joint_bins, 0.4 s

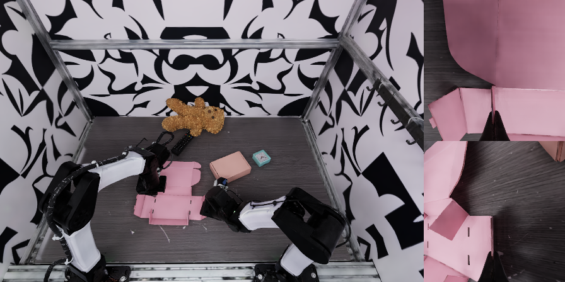R joints 49 92 30 13 4 58, 243 -43 27, 48 45 -75, -4 -85 -53, 1. L joints -29 106 69 -53 -2 -26, 288 159 42, -1 4 -100, -2 -100 -4, 1. Camera -120 -52 878, 63 -2 -78, -1 -100 1

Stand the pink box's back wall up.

128 128 128 128 128 128 0 117 98 85 172 110 119 0
